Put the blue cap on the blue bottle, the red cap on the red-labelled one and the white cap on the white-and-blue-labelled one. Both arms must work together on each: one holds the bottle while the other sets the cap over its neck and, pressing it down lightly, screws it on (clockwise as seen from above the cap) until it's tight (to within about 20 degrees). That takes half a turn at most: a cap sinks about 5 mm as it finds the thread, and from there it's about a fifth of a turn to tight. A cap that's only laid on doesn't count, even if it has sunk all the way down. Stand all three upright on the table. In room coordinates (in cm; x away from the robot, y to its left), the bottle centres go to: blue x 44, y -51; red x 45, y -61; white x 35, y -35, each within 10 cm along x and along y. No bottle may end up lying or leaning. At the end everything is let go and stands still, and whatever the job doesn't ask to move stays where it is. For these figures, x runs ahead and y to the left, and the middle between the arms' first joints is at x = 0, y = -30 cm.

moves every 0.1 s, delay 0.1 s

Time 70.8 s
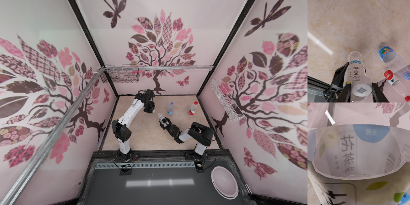C550 R519695362450511586581470551060 L496668366533593517539470587029

R501496529512499494490 L501481501505500494490
R494490519511498498490 L501482501506500494490
R488489515509499499490 L502482502506500494490
R486490512506500500490 L502482502506500495490
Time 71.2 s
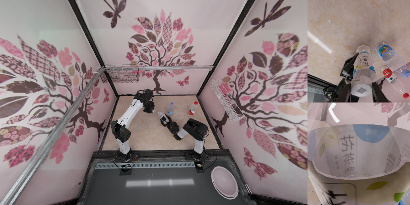C550 R521699370452510587578459548060 L496666365534592517538469587029

R485492513505501500490 L502487502505500496490
R488495511503502499490 L502493503503500498490
R493499506 L501497504
R494500505 L501500503
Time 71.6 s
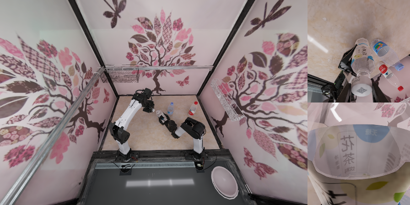C550 R517698375452507587577457546060 L496662365538590521537464586029

R494501504501501499490 L501500502
R493501505501502499490
R493500504500502499490
R492499504
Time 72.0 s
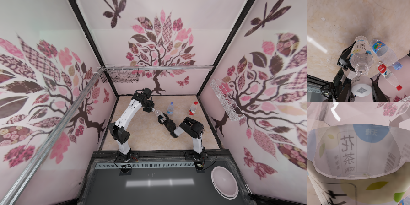C550 R515699376453509588577455546060 L497662365538590522537463585029

R493499504501502499490 L500502500
R496499503 L500503500
R498499501 L500503500
R500497500 L500503500
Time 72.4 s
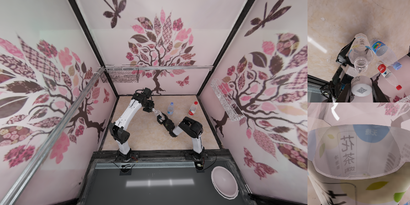C550 R513700377454510588576454545060 L497661365538590522537463585029

R499495500 L500503500
R499495500 L500503500
R499495500 L500503500
R499495500 L500502500
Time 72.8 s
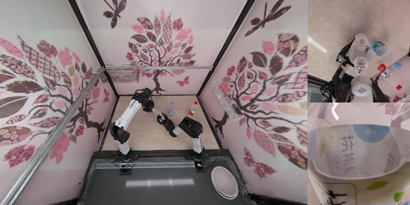C550 R513700377454510588576454545060 L497662365538590522537463585029

R500496500 L500502500
R500496500
R500496500
R500496500
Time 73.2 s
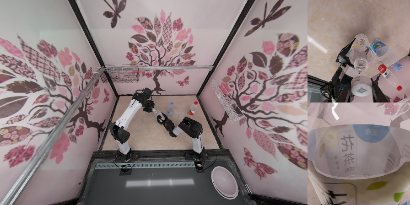C550 R513700377455510589577454544060 L497662366538590522537464586029

R499497500
R499497500
R499497500
R500497500
R500498500
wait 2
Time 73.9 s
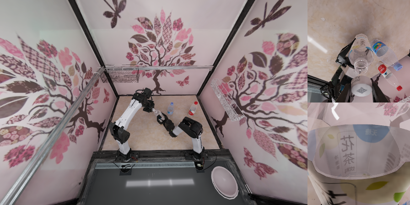C550 R513700377455509589577454544060 L497662366538590522537464586029

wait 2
L504506501500500500506
L507511502
L511518504
L514523505
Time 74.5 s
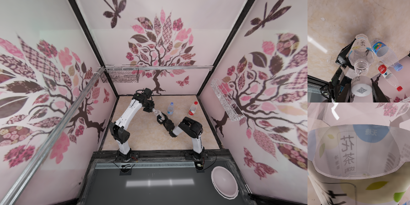C550 R513700377455509589577454544060 L497663366538590521537464586029

L513524507
L511523509
L508520510
L506518509
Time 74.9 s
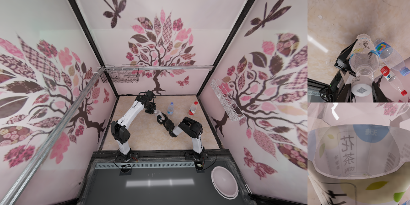C550 R513700377455509589577453544060 L501670366539590521537464586029

R499497500 L504515503506513504500
R500497500 L502511501511526508500
R499495500 L502510499519545513500
R499495500 L501510499525559517500
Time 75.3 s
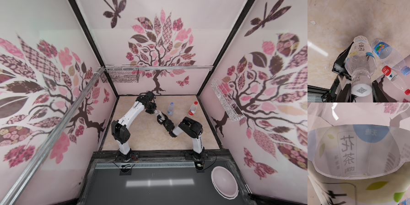C550 R514701377456511589577453543060 L501672368539589523547459578029

R498495500 L501510499529569519500
R498495499 L500510498531573520500
R498495499 L500510498532576521500
R498495499 L499510498532577521500
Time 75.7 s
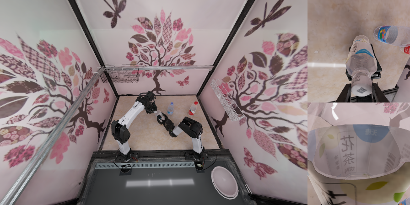C550 R514701377456511589577453543060 L502672368539589523586456524029

R498495499 L499509499533577521500
R500496500 L498509500533577521500
R500498500 L498509501533577522500
R500498500 L498509501533577522500
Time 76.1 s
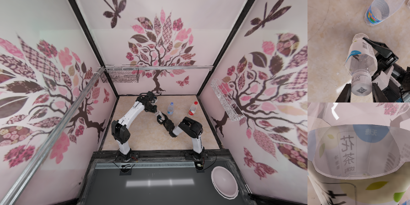C550 R513700377455510589577453544060 L501672367539589522583476449029

R500498501 L498509501533577522500
R500498501 L498509502533577522500
R500498501 L498509502533577522500
R500498500 L498509502533577522500
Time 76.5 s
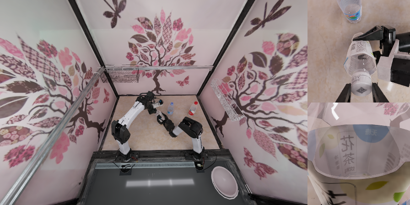C550 R513700377455509589577454544060 L501672368539589522528511405029

L498509501533577523500
L498510501534579524500
R497500499 L497510500526562520500
R497501499 L497510500517543514500
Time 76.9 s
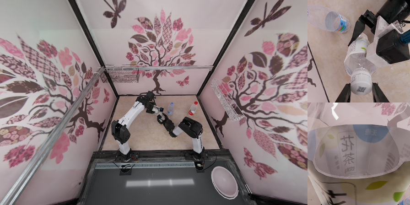C550 R514699378457508590578453542060 L501672369539589524465539415029

R497501499 L497506499510528510500
R497501499 L497501497505518507500
R498501499 L497497495502512506500
R499502499 L496495495501508505500
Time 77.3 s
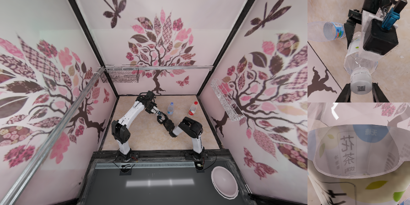C550 R513699377456507589578454543060 L501671369539589524443544431029

R500504499 L497497496501507504500
R502507500498500497490 L497500497501505503500
R503508500497501497490 L497501498501505503500
R503508500497501497490 L497502498501505503500
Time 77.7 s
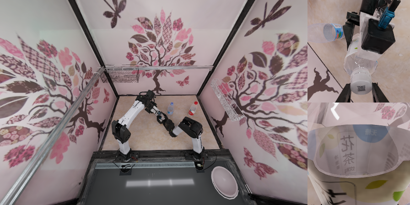C550 R512697377454506589578455543060 L501670368538589523441543432029

R503508500497501497490 L497502498501505503500
R503508500498501497490 L498502498501505502500
R503508500498501497490 L498502498501504502500
R503508500498501497490 L499501498500503501500
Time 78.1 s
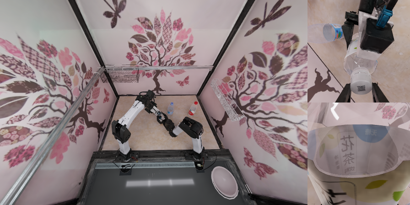C550 R512697377454506588578455544060 L501670368538590523438543434029

R503507500498501497490 L499501497
R504507500498502498490 L499501498
R503507500 L500500498
R503507500 L501500498
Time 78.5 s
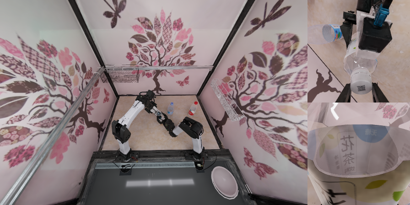C550 R512698377454507588577455544060 L500670369537590523436543436029

R503506501 L501500498
R503506501 L501500498
R503506501
R502506500
R502506500
R502505500
R502505501
R502505501
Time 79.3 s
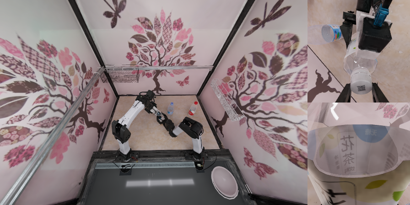C550 R512698377453507588578455545060 L500670368537590523436542436029

R502505500
R501504500
R501504501
R501503501
R501503501
R501503501
R501503501
R501503501
R501503501
R501503501
R501503501
R501503501
R501502501
R501502501 L500498499500500500518
R501502501 L500497499500500500519
L499497500500499500512
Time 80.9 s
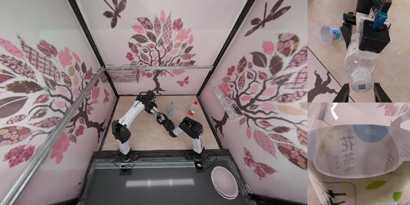C550 R513702377455512588576453545060 L500671367537590521436541435040

R497482500504498506490 L498496504
R496480500505498506490 L495488504503498501500
R496480500505498506490 L492481503504498501500
R497471498503499510490 L488471501505498501500
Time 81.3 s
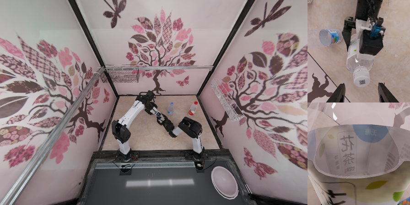C550 R513704377456515589575452545060 L500670365538591518436540435046

R498463497502501513490 L484466499504499501500
R500461495498504519490 L482466499504499502500
R501467494495505522490 L482468498503499502500
R503485493490507523490 L486483498502499503500
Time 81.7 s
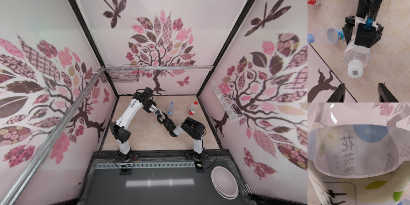C550 R514695377457508590581460542060 L498659364540589521437543435046

R503497491488507523490 L490495500501500504500
R502510491487507522490 L492502503501500504500
R503516492487507522490 L494501506503500503500
R502521493489506518490 L495500508504499503500
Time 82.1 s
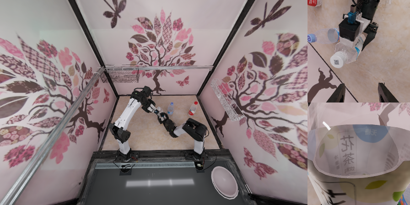C550 R515694375462509592590482539060 L496657362540590519437542434046

R501529494491505514490 L495500509504499503500
R499530495494503509490 L495500509504499503500
R498524496497501507490 L496500508504499502500
R497514496499500506490 L497500507503499502500
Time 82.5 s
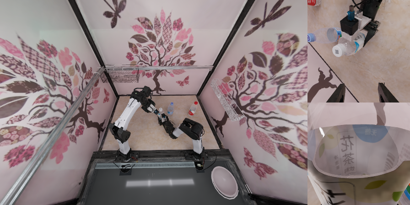C550 R517703375466514593593494535060 L495657363539590520437541435046

R496508496501500506490 L499500505
R496507496500500503514 L500500503
R497506496499499502509 L501500502
R496505496499499501531 L501500502
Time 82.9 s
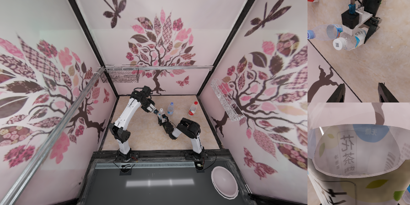C550 R517704375466511593594498535066 L494657364537590522436542435046

R496504496499499501523
R496503494499499500514
R497503493
R500501486
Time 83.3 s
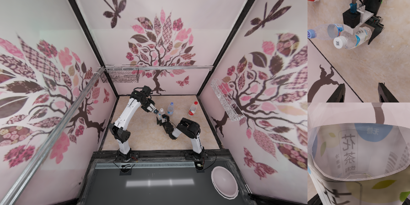C550 R517704375466511593594498535093 L494656364537590523436542436046

R502498480
R504492475498499501500
R504483474498500503500
R505481474497500503500
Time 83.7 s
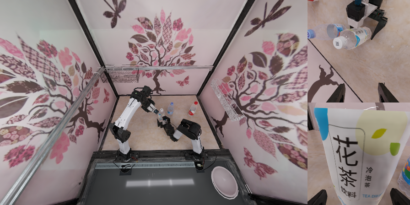C550 R519706369465514593593496536093 L495657364537590522436542435046

R506487475496501501500
R506495477494501499500
R506499480494501498500
R504502486495501498500
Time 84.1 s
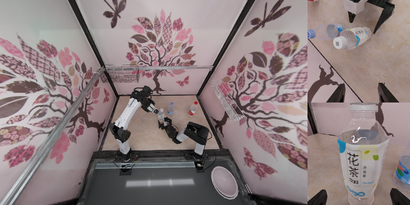C550 R521699362465515592593499536093 L495657364537590522436542435046

R504503488496501498500
R502503489496500498500
R502501488497500498500
R502498488497500499500
